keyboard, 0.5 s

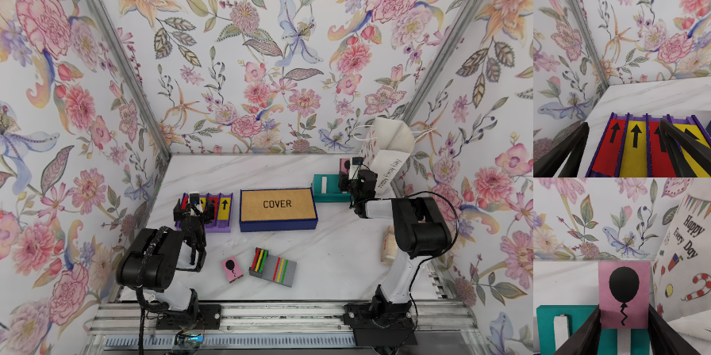R 343 755 649, -1 33 94, 100 -2 1, 54. L -277 734 494, -28 6 96, 94 21 26, 94. Camera 881, 0 77 64, 100 0 0

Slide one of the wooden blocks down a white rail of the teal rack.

R> f6 w5 x14
